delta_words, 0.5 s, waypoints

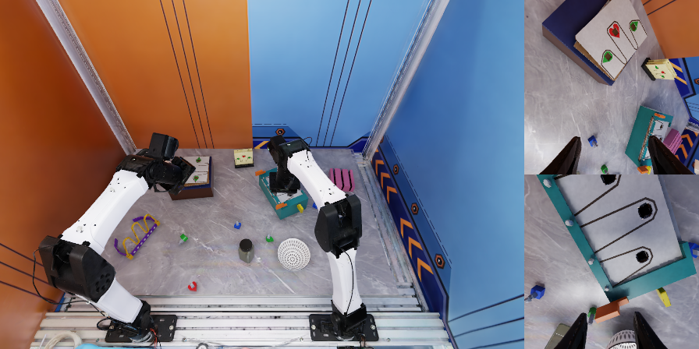R 74 729 539, -3 99 14, 100 3 1, 42. L -257 643 539, 14 82 56, 57 -53 63, 61. Camera 879, 0 76 65, 100 0 0

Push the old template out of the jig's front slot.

R right 52 down 10 away 68 tipaway 3 ccw 10 tipright 1 close 35 L right 0 open 1
